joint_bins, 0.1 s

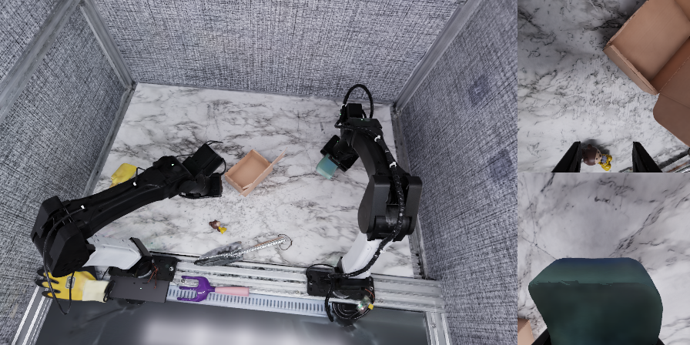R joints 3 107 84 -58 -4 39, 384 -269 102, 17 7 -98, -57 -80 -16, 55. L joints -41 79 58 -48 -3 -48, 231 109 122, 29 -19 -94, 9 -97 22, 42. Camera -106 -50 915, 46 3 -89, 9 -100 2

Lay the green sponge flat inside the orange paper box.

133 135 139 126 128 133 147 123 128 127 129 123 132 118
